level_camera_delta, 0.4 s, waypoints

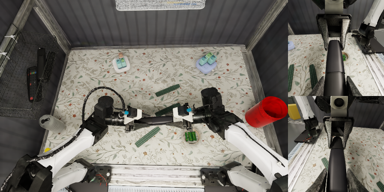R 58 673 208, -96 28 -1, -3 -6 100, 32. L -31 684 208, 97 23 -1, -2 6 -100, 33. Camera 868, -6 90 43, 100 6 0

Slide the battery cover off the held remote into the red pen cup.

R522509498493503498468 L478519498493497505467
